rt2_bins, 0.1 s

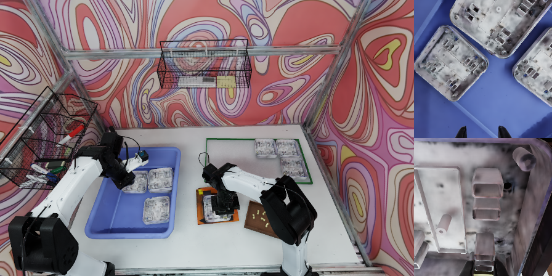R 232 -97 39, -16 -2 -99, 7 -100 0, 15. L 326 269 161, 24 -8 -97, -74 -66 -13, 26. Camera -100 -44 873, 66 1 -75, -1 -100 -3

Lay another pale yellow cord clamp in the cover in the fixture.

0 128 128 128 128 128 128 225 132 132 119 133 127 106 183
